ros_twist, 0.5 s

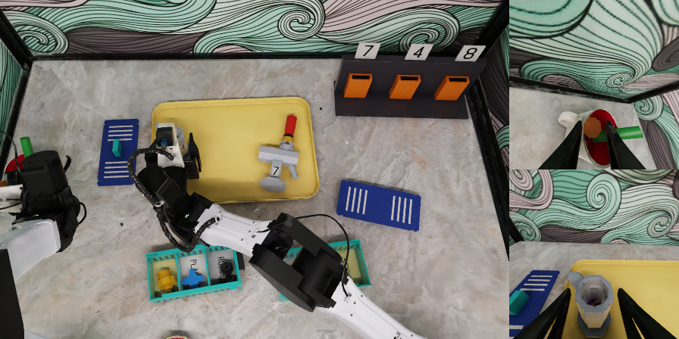R 472 171 68, 98 7 -18, 7 -100 1, 66. L 349 481 106, 44 81 -40, 77 -11 63, 36. Camera 3 2 901, 43 -1 -90, 0 -100 0

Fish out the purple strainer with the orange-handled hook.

right_twist: {linear: {x: 0.002, y: -0.001, z: -0.002}, angular: {x: 0.00, y: 0.01, z: 0.00}}
right_gripper: {position: 0.000}
left_twist: {linear: {x: 0.000, y: 0.001, z: -0.001}, angular: {x: 0.00, y: 0.01, z: 0.00}}
left_gripper: {position: 0.000}
